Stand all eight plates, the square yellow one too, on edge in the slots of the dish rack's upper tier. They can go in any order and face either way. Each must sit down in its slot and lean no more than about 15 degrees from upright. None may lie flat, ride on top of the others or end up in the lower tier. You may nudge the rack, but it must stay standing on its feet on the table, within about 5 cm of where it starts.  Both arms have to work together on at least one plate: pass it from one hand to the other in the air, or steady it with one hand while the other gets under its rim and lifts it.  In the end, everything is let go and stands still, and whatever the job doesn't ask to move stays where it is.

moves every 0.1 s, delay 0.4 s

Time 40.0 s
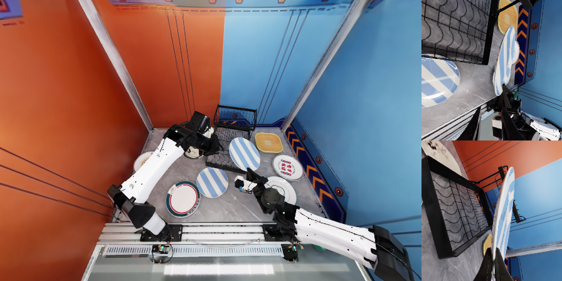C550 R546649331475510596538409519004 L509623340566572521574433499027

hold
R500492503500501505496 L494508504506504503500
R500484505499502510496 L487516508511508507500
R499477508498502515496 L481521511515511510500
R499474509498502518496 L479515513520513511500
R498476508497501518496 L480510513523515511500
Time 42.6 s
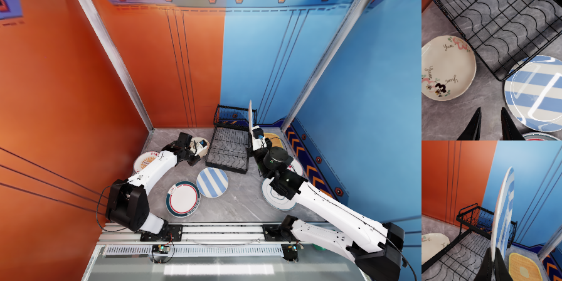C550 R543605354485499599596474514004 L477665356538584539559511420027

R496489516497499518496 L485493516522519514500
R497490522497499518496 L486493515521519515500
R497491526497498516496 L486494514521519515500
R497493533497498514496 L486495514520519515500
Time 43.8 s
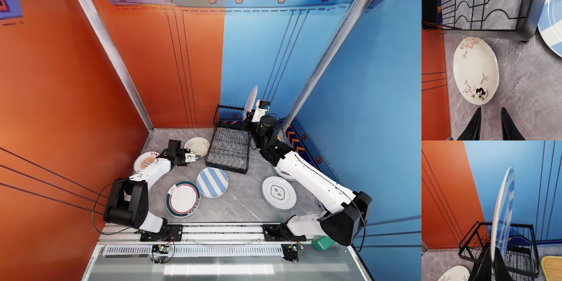C550 R543598382491503600598518508004 L462674366531576557498561421027

R497500513500497499496 L497505509507506506500
R497498510501497499496 L498505509507505504500
R497497511502497499496 L498508508506504504500
R497499511502497498496 L498508506504504503500
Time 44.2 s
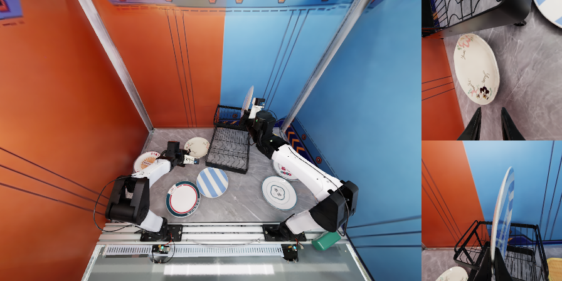C550 R542601389490507599598518509004 L460678367530575559483566427027

R497499510502497498496 L499505507504503502500
R497497509502497498496 L499503507504503502500
R497495508502497498496 L500504506504502502500
R498493508503498498496 L500505505504502502500
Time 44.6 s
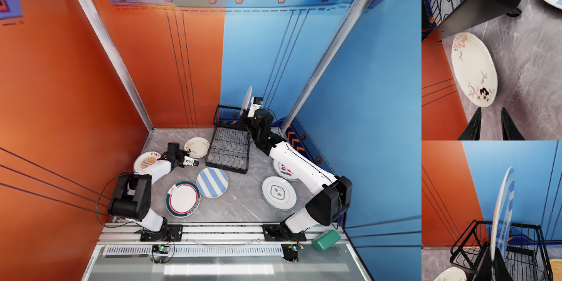C550 R542603393489509599598517509004 L459681369529574561476567430027

R498494506503498498496 L500504504503502501500
R498495504502498498496 L500501503
R498495502502498498496 L500498503
R499493501503498498496 L500497503
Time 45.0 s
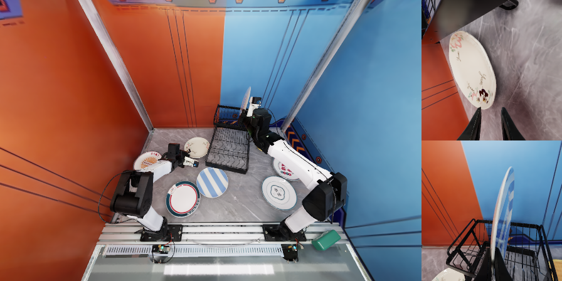C550 R541605396489510599598517510004 L459683370529573562472568433027

R499493501503498498496 L500498502
R499493501503498498496 L500498502
R499493500503498499496 L500499501
R499493500503498500496
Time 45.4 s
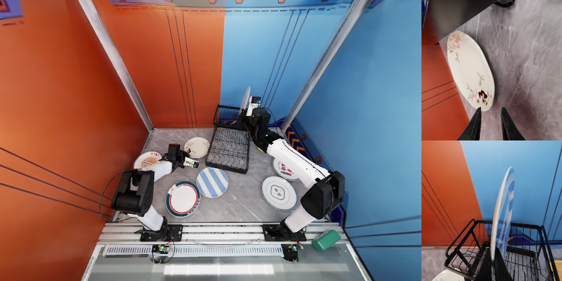C550 R541606397489511599598517509004 L459684370529573562470569434027

R499493500
R499494500
R500496500
R500497500
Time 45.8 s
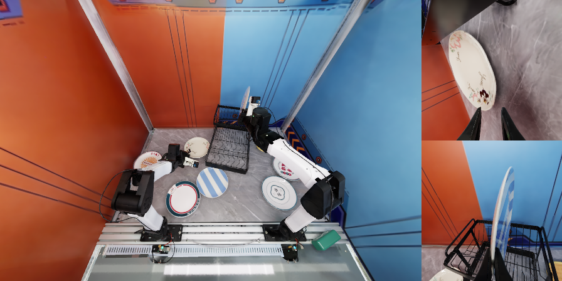C550 R541606397488511599598515511004 L458684371529572563470570435027

hold
hold
hold
R497508502499501498496 L501504504
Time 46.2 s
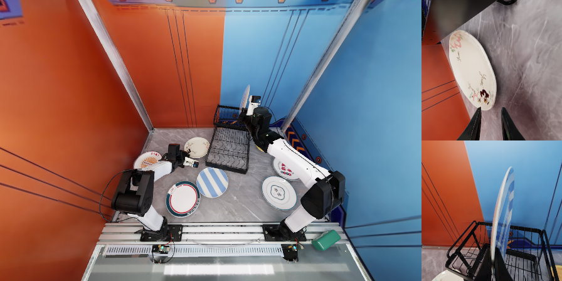C550 R541604398486508599598515512004 L458684371529572563470570435027

R494516505498501496496 L503509508
R491524508498502495496 L504513512
R491531510497502494496 L506511515
R491534507497502493496 L507505518
R491533503497501493496 L509499521504500500500
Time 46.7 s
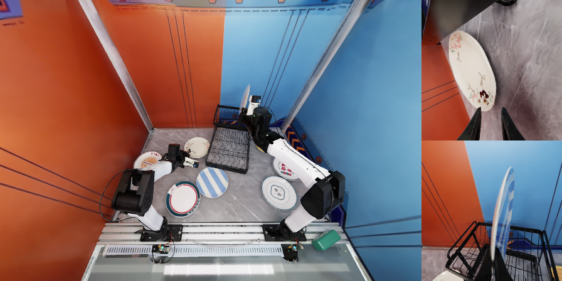C550 R541604398486508599598515512004 L459685371530572563470569434027

R492531499497501494496 L508495521505499499500
R494527499497501495496 L507493517505499499500
R494527499496501495496 L507495514504499500500
R495527499496501495496 L508496514503499500500
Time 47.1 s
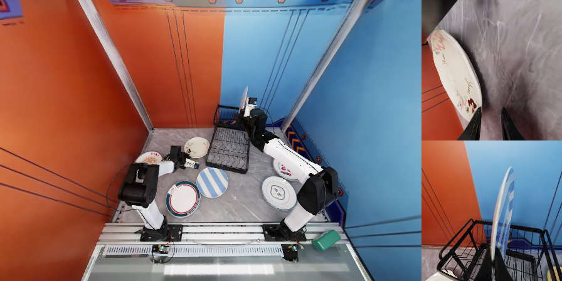C550 R540609401488509599599511511004 L459693373529574560470567432027

R494529499496501494496 L508497515
R493531499495500494496 L507497515
R493532499495500494496 L506498514
R493531498495500494496 L506499513
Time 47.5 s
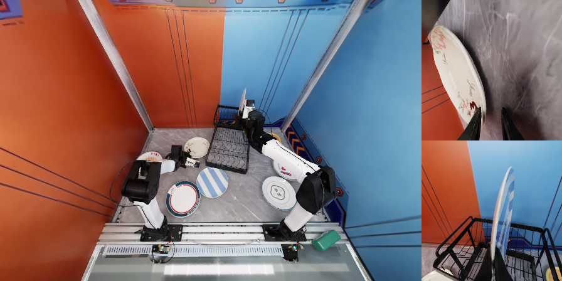C550 R539612401489509599599508511004 L459694376530573561471568433027

R494528498495500495496 L505499510
R494524498496501496496 L504499507
R495522498496501497496 L504499505
R495521497496501497496 L503499504
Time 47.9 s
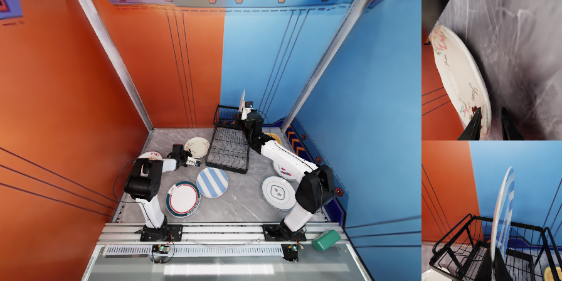C550 R539614401489509599599505511004 L461694378530572562471569434027

R496521497496500497496 L503499503
R496522497496500497496
R496520498496500498496
R497513499497500498496
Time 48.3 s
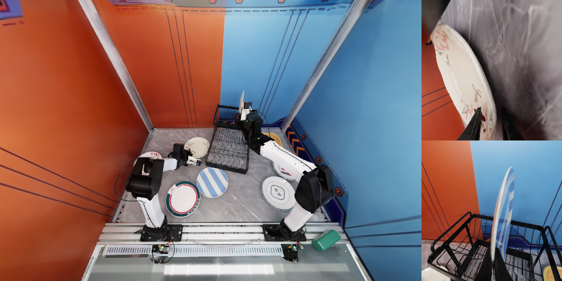C550 R538615401489510599599503510004 L461694380530571563471570435027

R499505500
hold
R502500499
hold
